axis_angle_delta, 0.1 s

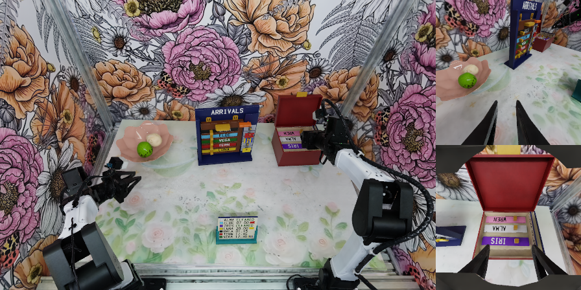R 511 -333 187, 82 4 -57, 7 -100 3, 69. L 316 328 177, 70 -62 -35, -66 -75 0, 26. Camera -140 58 887, 65 -2 -76, -1 -100 2

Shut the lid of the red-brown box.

right position: 7.6 1.0 7.8; rotation: 0.08 -1.00 0.02 24.8; gripper: 7.0
left position: 0.0 0.0 0.0; gripper: 2.6
